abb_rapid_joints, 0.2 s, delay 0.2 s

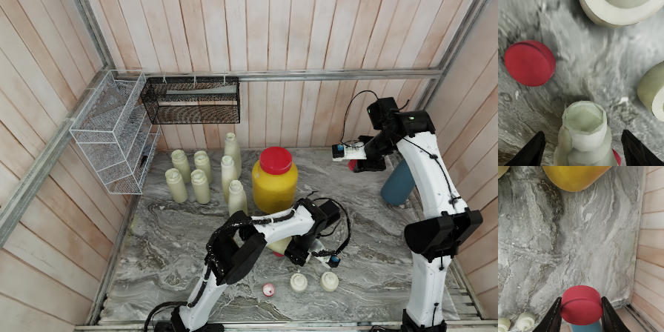R joints 12 121 142 -90 -8 -79, 432 -192 267, 30 21 -93, 95 1 31, 38. L joints -54 124 97 -62 -2 69, 247 -30 39, 3 1 -100, -83 55 -2, 75. Camera -139 101 911, 66 4 -75, 3 -100 -3
T_ROB_R: MoveAbsJ [12.5,121.0,142.1,-90.5,-7.6,-79.1], vmax, fine, tool0;
T_ROB_R: g_MoveTo 37.9;
T_ROB_L: MoveAbsJ [-53.9,124.1,96.8,-62.1,-1.7,69.1], vmax, fine, tool0;
T_ROB_L: g_MoveTo 75.2;

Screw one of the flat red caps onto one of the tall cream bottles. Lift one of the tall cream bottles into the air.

T_ROB_R: g_MoveTo 0.0;
T_ROB_L: MoveAbsJ [-53.6,124.3,95.3,-60.9,-0.2,69.4], vmax, fine, tool0;
T_ROB_L: g_MoveTo 75.5;
